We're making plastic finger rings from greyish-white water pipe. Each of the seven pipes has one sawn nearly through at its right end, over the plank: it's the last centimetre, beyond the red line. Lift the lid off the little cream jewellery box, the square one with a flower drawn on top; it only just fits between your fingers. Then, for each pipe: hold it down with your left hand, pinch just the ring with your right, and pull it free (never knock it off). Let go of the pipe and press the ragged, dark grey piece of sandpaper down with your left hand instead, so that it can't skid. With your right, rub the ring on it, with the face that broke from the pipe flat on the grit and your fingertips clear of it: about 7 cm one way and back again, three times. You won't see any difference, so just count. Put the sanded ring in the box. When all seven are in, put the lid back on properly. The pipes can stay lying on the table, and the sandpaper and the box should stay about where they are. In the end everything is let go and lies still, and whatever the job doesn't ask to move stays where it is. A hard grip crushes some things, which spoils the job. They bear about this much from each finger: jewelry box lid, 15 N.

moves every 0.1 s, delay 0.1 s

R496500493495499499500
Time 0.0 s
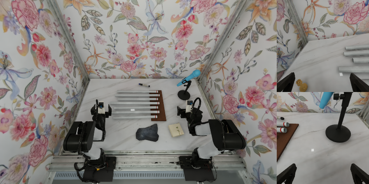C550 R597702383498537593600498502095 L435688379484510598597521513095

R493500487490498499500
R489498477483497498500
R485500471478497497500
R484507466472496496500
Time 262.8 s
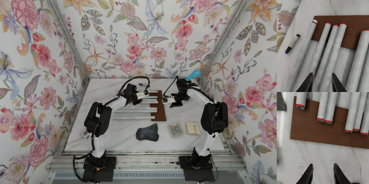C550 R566696385467594511485484598035 L511694401555568549531538413033

R485495540505505509500 L507502518499514499500
R484495546505505510500 L508502524500515499500
R487496537504504509500 L507502519499513498500
R487496538504504509500 L506505516499513498500
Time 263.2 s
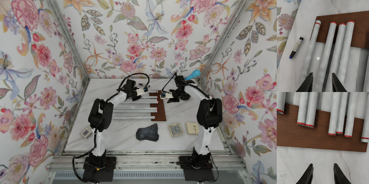C550 R563697396461591515489480597035 L511694409556569545521541411033

R486497540504504509500 L506507516498513498500
R483497548505505509500 L507507522499514498500
R486498538504504508500 L506507516498512497500
R486500536503504508500 L505509515498512497500
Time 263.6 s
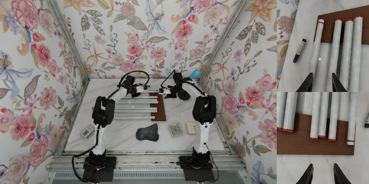C550 R560698407457588519493476597035 L511695415557571542514542410033

R485500537503504509500 L505511515498512498500
R484501543503504509500 L507511519499512497500
R485506539502504508500 L505515517498511497500
R487507532501503507500 L504517513497510497500
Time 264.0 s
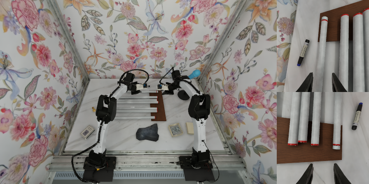C550 R556700421451584524498471596035 L510697424558572538505544410033

R488507523500503506500 L505516510497509496500
R489505518500502506500 L506514507497509496500
R491506512500502505500 L507513504497507495500
R492507508500501504500 L507512502497506494500
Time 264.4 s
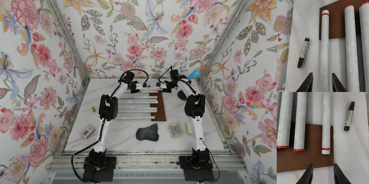C550 R555703428449582526501470595035 L510700428558574535499544410033

R493507506500501503500 L506513501497505494500
R493508507 L506512502497504493500
R493509508 L506511503498504493500
R493510508 L506511504498504493500
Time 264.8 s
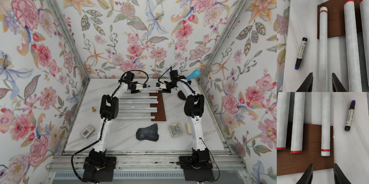C550 R554705429448582526501470595035 L510703429558575534498543410033

R493509508 L507509505499504493500
R493503508 L507507504499504493500
R493498507502500503500 L507505502498504493500
R493496507502500503500 L507503502499503493500
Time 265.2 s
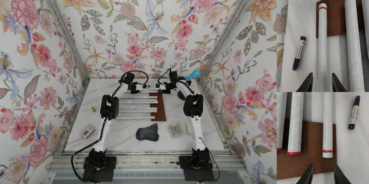C550 R554709429449582525501472596035 L510705429557575533498542409033

R493496507502501503500 L507503501499503493500
R493497506 L507504500498503493500
R493498505 L506504500498503493500
R495499504 L505504500499503495500
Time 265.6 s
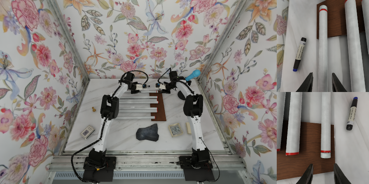C550 R554708430448581526502471596035 L510706430559574532497542409033

R497499503 L504499501500502496500
R498499502 L504494501501501497500
R498499501 L503493501
L502495501
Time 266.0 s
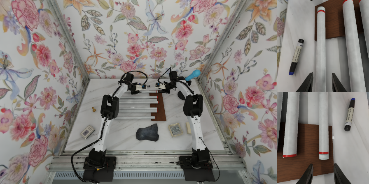C550 R553708431447580527503470595035 L511707429563572530497541409033

L501497501
L500497501
hold
hold
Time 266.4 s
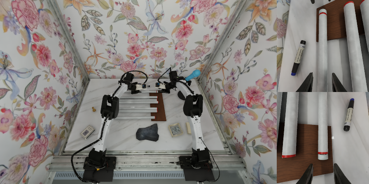C550 R553708431447580527504470595035 L512706430564571531497542409033

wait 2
R499504501 L500504500
R499507502500499499500 L500507501
R498511503 L500512503
R497513504 L500515505
R498510502 L500515505
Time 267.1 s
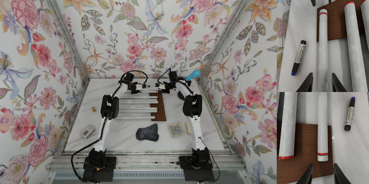C550 R553710432447580527504470595035 L512706430564571531498542409033

R497506503 L499516505
R497503503 L499514505
R497503504 L499512506
R497503503 L499510505
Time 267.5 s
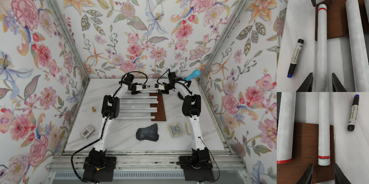C550 R552713432447580526503471596035 L512710431563571530498541409033

R497504502 L498511505
R497504502 L498512506
R498503502 L498512505
R499503502 L497510504
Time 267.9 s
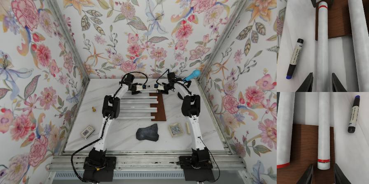C550 R551714433446580526502470595035 L512711432564571530498541409033

R501501502 L497508502
R501501502 L497506502
R501500502 L497506502
R501501502 L497506502
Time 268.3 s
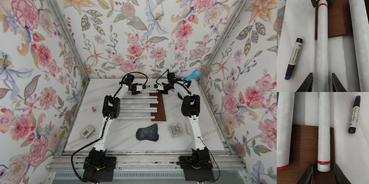C550 R550714433446580526502470595035 L512712433564571530498541409033

R501501501 L498506502
L498505501
L499503500
hold
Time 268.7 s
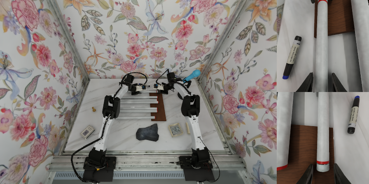C550 R550714433446580527503470595035 L511714433563571530498541409033

hold
hold
hold
R502501499 L500500500500500501467
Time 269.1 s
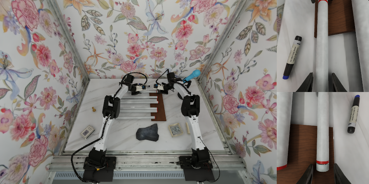C550 R550714433447580527503470595035 L512714433563571531498541409033

R503501499 L500501499500500501467
R502501498499499500464 L500501499499500501480
R502501499499499500464 L500501499499500501480
R502500499500499500480 L500501499499500501480
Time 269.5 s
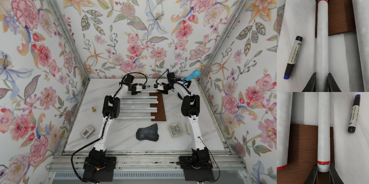C550 R551714433447580527503470595020 L512714433563571531498541409021

R502500499500499500480
R502500499500499500480
R505500499 L497501499
R507500499 L495502499
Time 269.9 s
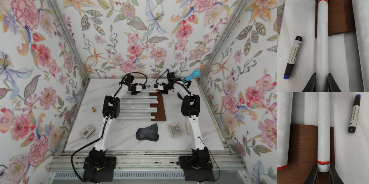C550 R550714433447580527503470595020 L511713433563571531498541409021

R508500499 L492502499
R511499498 L488502499
R515499499 L486502499
R518498499 L484502499
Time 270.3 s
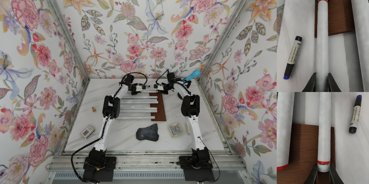C550 R550714433447581526501470595020 L511714433563571530497541409021

R518498500 L484501500
R518498501 L487501500
R517498501 L490500500
R517498502 L493500500
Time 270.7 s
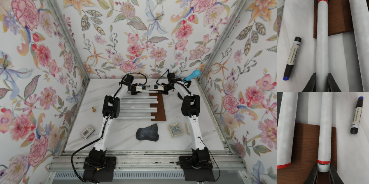C550 R551714432446580525499470595020 L512714433564571530496542409021

R517498502 L495500500
R517498502 L495499500
R516498502 L494499501
R514498503500503498490 L493499501
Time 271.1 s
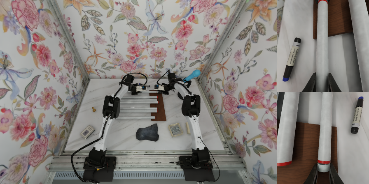C550 R551714432444579524499471596020 L512714433564571530496542409021

R511497503500503498490 L491500502
R510497503501503497490 L490500502
R509497504501503497490 L490499502
R508497503501502497490 L490500502
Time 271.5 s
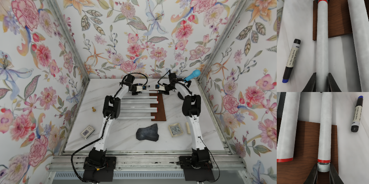C550 R552714432443579524500471596020 L513714432564571530496542409021

R505497503 L490500502
R491496498 L494500501
R479496495500496502490 L500499499
R479496495500496503490 L503499497
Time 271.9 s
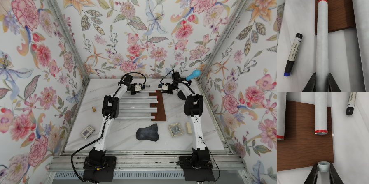C550 R561715434449582528505470595020 L510714434564571530498541409021

R480496495500496503490 L504499497
R483497495500496503490 L503499497
R488496497500497503490 L503499497
R495497499500499503490 L503499498
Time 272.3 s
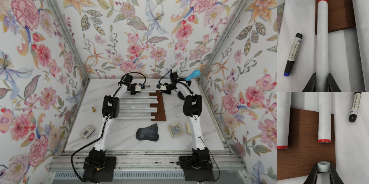C550 R557715433449582526502470595020 L510714434564571530498541409021

R500497501500500503490 L502499498
R501497502
R501497502
R500498502
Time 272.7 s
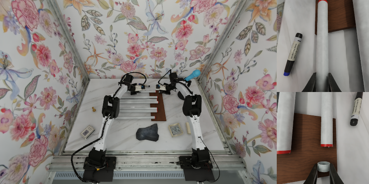C550 R555714432447581525501471596020 L510714433563572531498541409021

R500498502
R501499502
R501499502
R501499502
R501499502
R501499502
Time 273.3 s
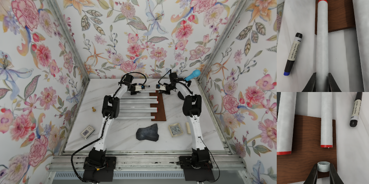C550 R555714432447581525501471596020 L510714433563572531498541409021

R501499501
hold
hold
hold
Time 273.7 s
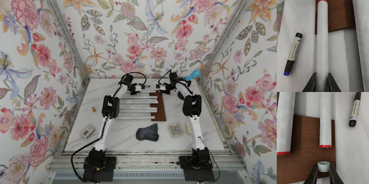C550 R555714433447580526501470596020 L510714433563572531498541409021

hold
R501494498 L500500500500500500522
R501487497 L501500500500500500522
R503478491499500498490 L501500500500500500518
R504470485499501497490 L503495503
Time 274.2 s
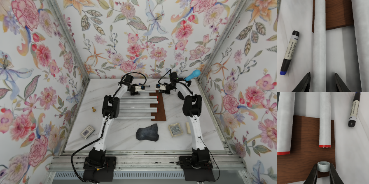C550 R555713432447580526502470596020 L509715433561573530498539408042

R505466478498501495490 L503488502502501498500
R505469471497502493490 L503481502502501498500
R503479467495503491490 L502472499502501498500
R502489463493504490490 L501462496503501498500
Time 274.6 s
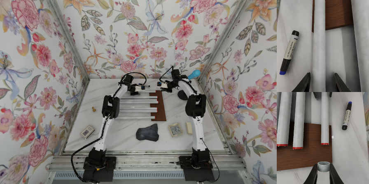C550 R556700427448581527502469595020 L509715432561574529498538408042

R499497460493504488490 L500453494504501498500
R496500459493503488490 L498447492505501498500
R495501459494503487490 L496451490504501498500
R496501461495504487490 L493460488
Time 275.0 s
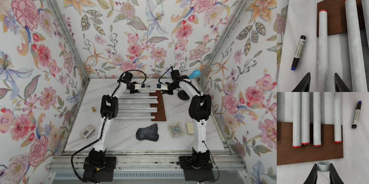C550 R556697417455586524503474597020 L508706430561573530498539408042

R497503461494505486490 L491470487
R497505461495505486490 L489475487
R497506461495505486490 L488478482500498497500
R498508459494506485490 L488478477501494496500
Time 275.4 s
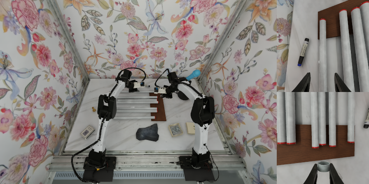C550 R553695405464591522503478597020 L507696426561573530498540408042

R499507461494506485490 L491478470502489493500
R500507461494506485490 L495474472505485491500
R502508462494506485490 L498474474507481490495
R503508463494506485490 L502476477508479490495
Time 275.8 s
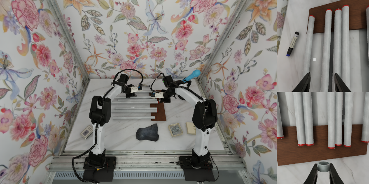C550 R549695391476595518504482598020 L500695410559574531508533406041

R505508471495505487490 L505479487508483491500
R506508473495505487490 L505481488507482490500
R506508473494505487490 L502483486507480490500
R505507474494504488490 L500486482505481490500
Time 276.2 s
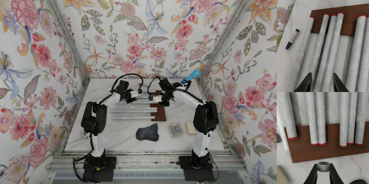C550 R548695383485598516507485599020 L500693399557571542524534409037

R505507473494503488490 L502483480506481490500
R506506472495503487490 L503481480507480489500
R507506473495503487490 L502484479506480490500
R506505474495503487490 L503485477505479490500
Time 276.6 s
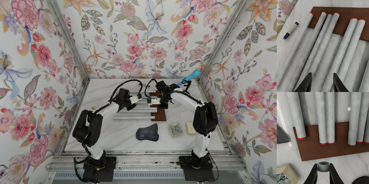C550 R547695377492599513509488599020 L500693386552569551540532414037

R507506475495504487490 L503485478505478489500
R508506476495504487490 L502487476505478489500
R507505476495503487490 L503489475504477489500
R507505477495503487490 L503489475504476489500
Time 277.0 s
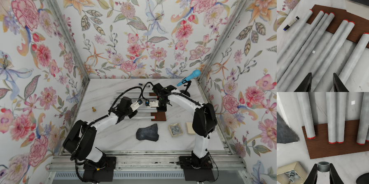C550 R546695372499599511511490599020 L500693375547566558553531421037

R507505477495503486490 L504490474504476489500
R506505479495503487490 L504491473504476489500
R505505480495502487490 L505492474504475489500
R503505482495502487490 L506494473503474489500
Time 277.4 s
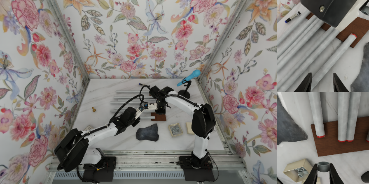C550 R545696365507600507513493599020 L504693359540563566568528432037

R504506487496501488490 L501495485502478491500
R502509487495502488490 L500498484502478492500
R502512485495502488490 L502500482501477492500
R500513483495502487490 L509502471501477492500
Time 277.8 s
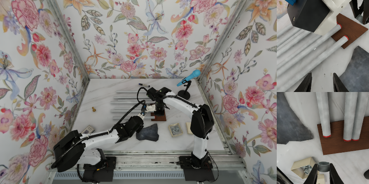C550 R543695361511599505515494599020 L507693350534560572579523444037

R501511485495501488490 L506502480501480493500
R499512486495501488490 L508501484502478493500
R498513485496501488490 L512498484503476492500
R496515482495501487490 L520499477503476491500
